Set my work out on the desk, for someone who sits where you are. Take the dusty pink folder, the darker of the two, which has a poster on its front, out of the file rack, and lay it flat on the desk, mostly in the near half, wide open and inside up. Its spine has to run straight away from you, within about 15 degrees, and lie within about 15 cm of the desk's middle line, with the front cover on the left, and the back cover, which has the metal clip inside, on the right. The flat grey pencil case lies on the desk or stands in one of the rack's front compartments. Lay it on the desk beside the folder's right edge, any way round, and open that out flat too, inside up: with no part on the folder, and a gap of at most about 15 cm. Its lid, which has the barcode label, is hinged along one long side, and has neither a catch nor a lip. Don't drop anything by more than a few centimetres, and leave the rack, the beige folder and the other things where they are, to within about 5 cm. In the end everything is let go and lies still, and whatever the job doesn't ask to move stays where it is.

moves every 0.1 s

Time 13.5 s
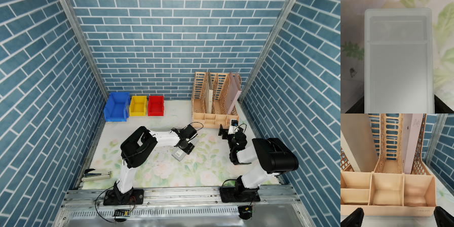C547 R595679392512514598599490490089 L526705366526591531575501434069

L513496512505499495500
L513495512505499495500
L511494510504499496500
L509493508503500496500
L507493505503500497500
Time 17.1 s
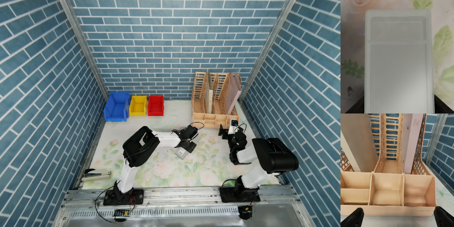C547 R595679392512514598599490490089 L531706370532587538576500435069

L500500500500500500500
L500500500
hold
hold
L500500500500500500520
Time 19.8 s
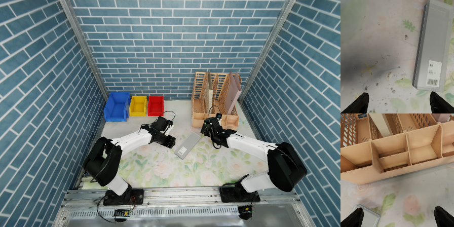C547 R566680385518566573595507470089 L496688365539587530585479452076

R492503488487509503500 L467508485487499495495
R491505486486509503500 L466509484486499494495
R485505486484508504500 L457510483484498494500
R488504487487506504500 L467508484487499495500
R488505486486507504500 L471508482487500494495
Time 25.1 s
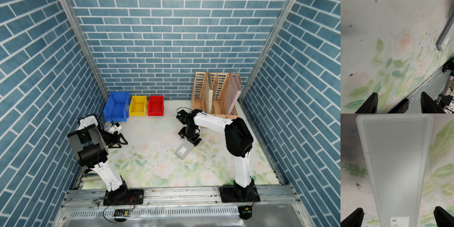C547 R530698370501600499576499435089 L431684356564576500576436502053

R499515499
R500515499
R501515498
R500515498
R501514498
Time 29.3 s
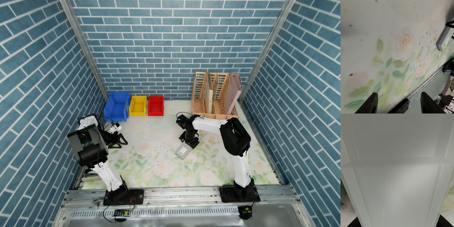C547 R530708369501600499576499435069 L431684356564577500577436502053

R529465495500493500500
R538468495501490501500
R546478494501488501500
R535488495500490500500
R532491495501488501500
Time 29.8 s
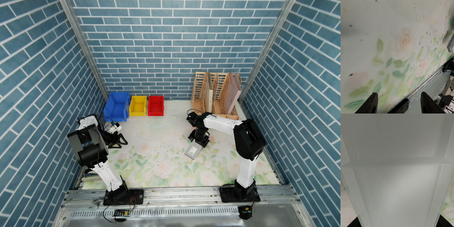C547 R545700366502600496581496441069 L431684356564577500577436502053

R533491497502487502500
R539490496503486502500
R530489502504488503500
R529490503505487503500
R532491502505486503500
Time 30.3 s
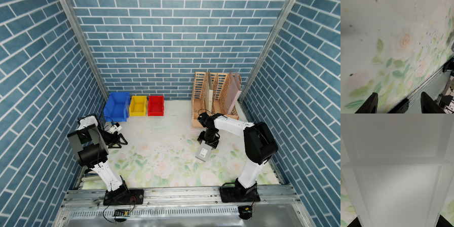C547 R560700363502600495587495451069 L431684356564577500577436502053

R538492499504485503500
R530491502504488503500
R529491503505487503500
R532492501504485502500
R539493498504484502500
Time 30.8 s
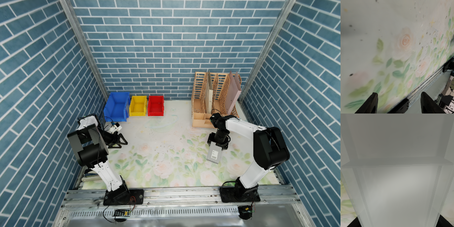C547 R574699361502600495592497462069 L431684356564577500577436502053

R531492501504487502500
R530493500504486502500
R532493500504484502500
R539494497504484502500
R531493500504487502500
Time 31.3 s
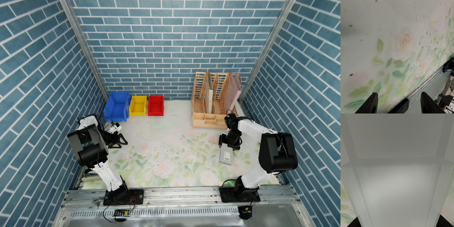C547 R590698359501600496596498471069 L431684356564577500577436502053

R530493500504485501500
R532493500504484501500
R539494497503483501500
R532493498504486501500
R531494498503484501500
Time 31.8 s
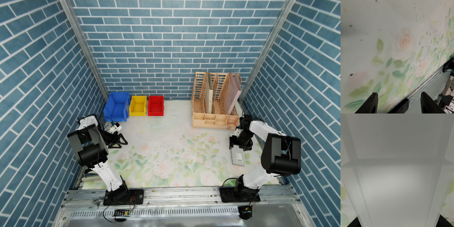C547 R605698357500600496599499483069 L431684356564577500577436502053

R532494498503484501500
R535494498503484501500
R530494500503487501500
R521501503504487501500
R516505506504489501500
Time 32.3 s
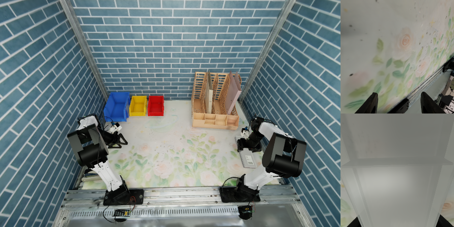C547 R616698354500600497600500495069 L431684356564577500577436502053

R513509508504491501500
R511511507503493501500
R508510505502495501500
R505509505503496501500
R503509506503497500500
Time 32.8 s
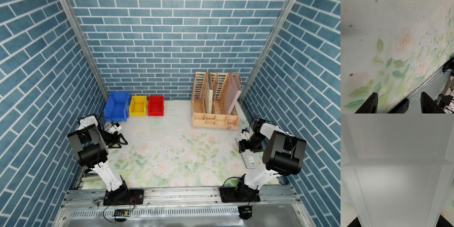C547 R619701354500600497600500501069 L431684356564577500577436502053

R502510505503498500500
R502510506
R502509506
R502506507
R501503506
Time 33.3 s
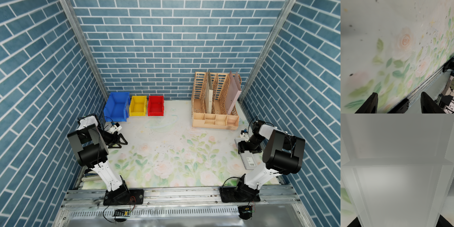C547 R619704354501600498600499502069 L431684356564577500577436502053

R501502506
R501502505
R501501504
R500501504
R500501503
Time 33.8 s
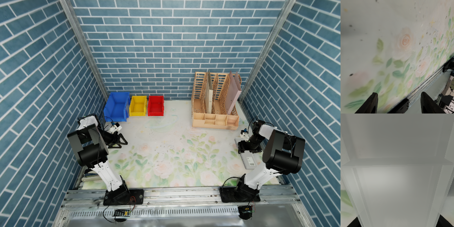C547 R620704355501600499600499502069 L431684356564577500577436502053

R500501502
hold
hold
hold
R499503501
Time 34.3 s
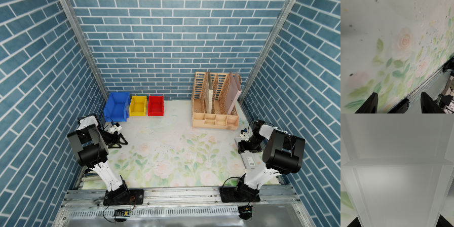C547 R620705356501600500600499503069 L431684356564577500577436502053

R499506500
R500507500
R500507500
R501507502
R501506502
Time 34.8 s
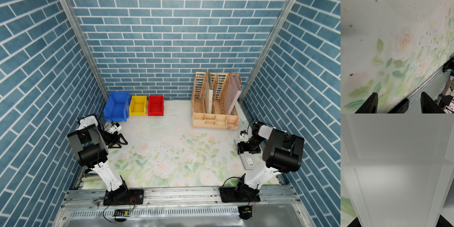C547 R620707355500600499600500503069 L431684356564577500577436502053

R500507502
R500508501
R500500500
R500500500
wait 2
R500500501500500500514
R500500501500500500512
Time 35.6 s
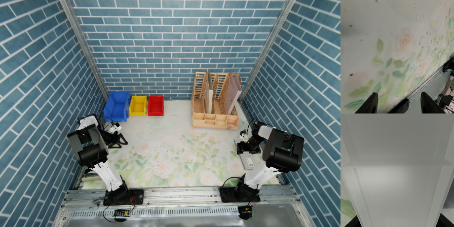C547 R620708355500600499600500503077 L431684356564577500577436502053

R500500500500500500507
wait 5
R500492500
R500483500
R500483500
R501484502
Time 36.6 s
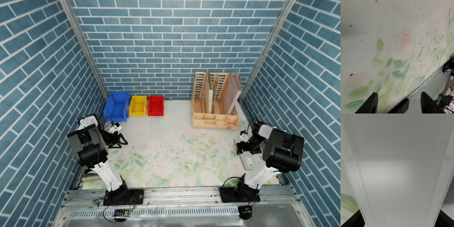C547 R619707355499600497600501503081 L431684356564577500577436502053

R501487503
R502488503
R502488505503500499500
R503488505503500498500
R503490505503500499500
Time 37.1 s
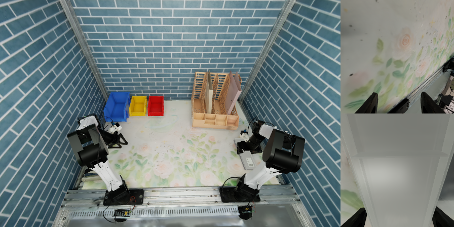C547 R619705355500600498600500503081 L431684356564577500577436502053

R502494503
R501498501
hold
hold
R500500501500500500495
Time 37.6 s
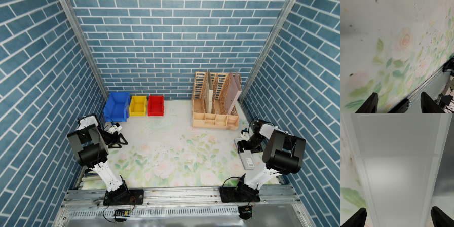C547 R620703355500600499600500503080 L431684356564577500577436502053

R500500501500500500495
R500500501500500500494
R500501500500500500494
R500501500500500500494
R499501500500500500494
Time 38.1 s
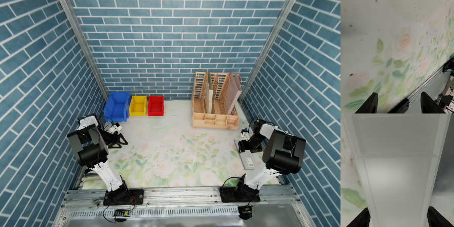C547 R620703356500600499600500503069 L431684356564577500577436502053

R500501500500500500494
R500501500500500500494
R500501500500500500495
R500501500500500500495
R500501500500500500507
hold
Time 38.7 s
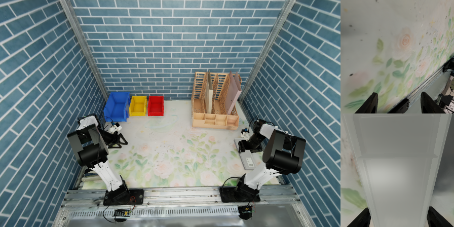C547 R620703356500600499600500503069 L431684356564577500577436502053

R499498500500500491500
R499495500500500483500
R499492499500501476500
R501491498501502473500
R505491497501505470500
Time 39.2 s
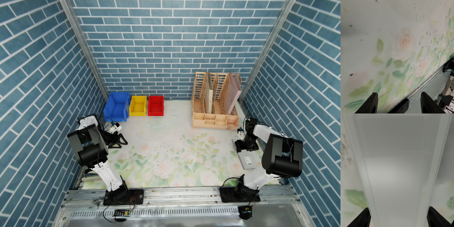C547 R616701356518598500598482507069 L431684356564577500577436502053

R507491497501505469500
R507491497502506468500
R508491497502506467500
R508491495503506467500
R508491495503506467500
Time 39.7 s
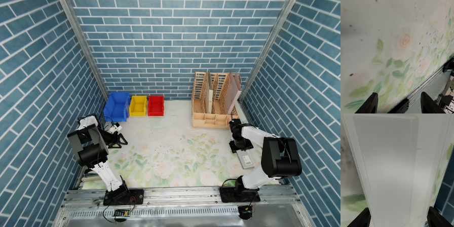C547 R614699357550587503586450507069 L431684356564577500577436502053

R508493495502506466500
R508493494501506466500
R507492493501505465500
R506492493502505466500
R505493493502504466500
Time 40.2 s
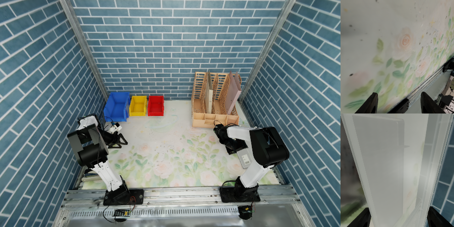C547 R613697357578562503562422504069 L431684356564577500577436502053

R503494493502504467500
R504495492501504475500
R504496492501503483500
R504497492501503491500
R504498493501502495500
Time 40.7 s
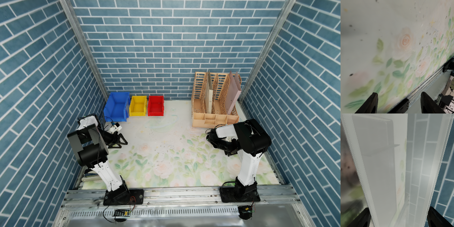C547 R612696356591542502542409502069 L431684356564577500577436502053

R504498496501501496500
R503498497500501496500
R503498497500500496500
R502499498500500497500
R502498500
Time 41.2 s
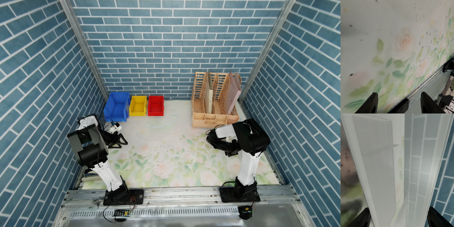C547 R613696355592540501540408501069 L431684356564577500577436502053

hold
hold
hold
R500500501499499499517
R500500500499499499517
